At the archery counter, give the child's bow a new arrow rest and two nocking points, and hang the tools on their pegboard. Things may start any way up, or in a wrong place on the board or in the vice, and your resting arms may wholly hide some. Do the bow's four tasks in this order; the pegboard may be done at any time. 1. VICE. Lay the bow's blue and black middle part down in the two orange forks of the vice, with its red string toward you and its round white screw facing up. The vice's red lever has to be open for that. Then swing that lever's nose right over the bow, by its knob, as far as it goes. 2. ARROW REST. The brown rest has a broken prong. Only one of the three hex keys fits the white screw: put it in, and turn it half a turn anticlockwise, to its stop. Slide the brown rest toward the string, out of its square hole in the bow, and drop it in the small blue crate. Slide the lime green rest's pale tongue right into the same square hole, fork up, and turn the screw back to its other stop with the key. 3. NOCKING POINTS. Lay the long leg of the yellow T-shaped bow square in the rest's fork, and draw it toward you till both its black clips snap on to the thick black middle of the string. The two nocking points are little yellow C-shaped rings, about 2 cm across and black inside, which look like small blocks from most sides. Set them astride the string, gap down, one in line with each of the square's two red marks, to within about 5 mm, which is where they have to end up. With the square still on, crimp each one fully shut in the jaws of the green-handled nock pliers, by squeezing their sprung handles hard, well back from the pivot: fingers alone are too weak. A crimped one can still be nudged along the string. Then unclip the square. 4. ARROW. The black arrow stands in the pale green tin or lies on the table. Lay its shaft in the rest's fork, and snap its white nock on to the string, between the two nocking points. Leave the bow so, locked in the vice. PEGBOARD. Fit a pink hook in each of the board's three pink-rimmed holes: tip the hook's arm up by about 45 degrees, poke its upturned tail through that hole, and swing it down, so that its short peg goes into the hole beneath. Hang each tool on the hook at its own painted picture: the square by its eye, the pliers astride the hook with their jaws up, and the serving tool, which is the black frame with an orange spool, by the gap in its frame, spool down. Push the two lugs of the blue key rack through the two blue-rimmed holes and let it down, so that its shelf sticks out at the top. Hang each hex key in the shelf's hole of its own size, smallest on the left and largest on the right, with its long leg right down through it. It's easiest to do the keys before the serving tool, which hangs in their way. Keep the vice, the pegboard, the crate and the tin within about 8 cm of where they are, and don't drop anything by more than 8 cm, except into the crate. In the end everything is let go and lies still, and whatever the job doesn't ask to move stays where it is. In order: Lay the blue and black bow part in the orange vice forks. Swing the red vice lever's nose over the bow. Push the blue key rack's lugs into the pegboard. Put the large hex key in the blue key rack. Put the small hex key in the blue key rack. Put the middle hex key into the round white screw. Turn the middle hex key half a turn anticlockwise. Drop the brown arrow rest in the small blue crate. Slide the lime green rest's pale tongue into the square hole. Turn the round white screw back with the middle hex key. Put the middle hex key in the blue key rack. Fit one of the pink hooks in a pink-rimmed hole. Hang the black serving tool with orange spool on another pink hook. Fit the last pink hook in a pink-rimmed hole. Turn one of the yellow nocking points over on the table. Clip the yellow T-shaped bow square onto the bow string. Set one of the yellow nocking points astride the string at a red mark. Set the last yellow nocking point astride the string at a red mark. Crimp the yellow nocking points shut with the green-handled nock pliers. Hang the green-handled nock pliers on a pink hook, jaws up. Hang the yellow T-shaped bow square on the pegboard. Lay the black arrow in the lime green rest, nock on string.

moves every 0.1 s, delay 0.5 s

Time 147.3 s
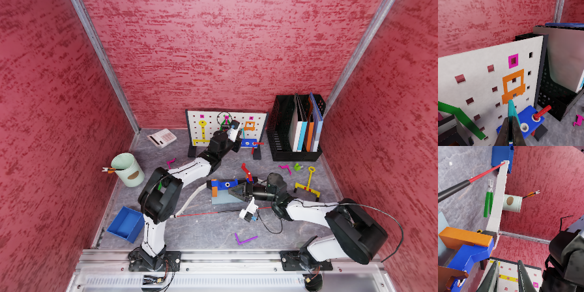C551 R515680336402516514483402489020 L530658403558512580580503441006

L501520506
L501518506
L501517506
L501518506
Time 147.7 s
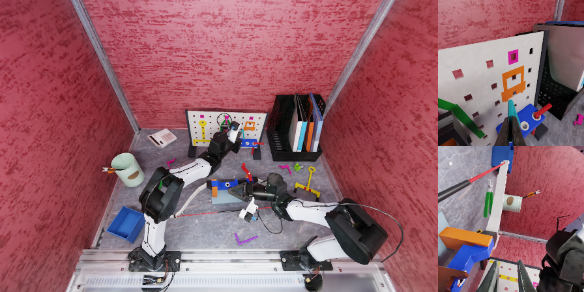C551 R515680336402516514483402489020 L530660403559512580581503441006

L501518506
L500516505
L499510504
L499501502
